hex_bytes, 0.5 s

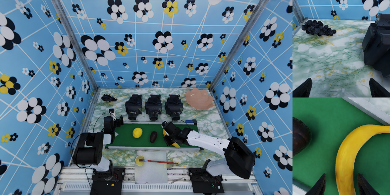R 160 870 323, -18 93 32, 87 0 50, 53. L -241 849 486, -2 44 90, 100 -2 3, 93. Camera 923, 0 78 62, 100 0 0

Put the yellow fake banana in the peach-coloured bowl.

8077F78837FD7FE8056F7800800800800800800000
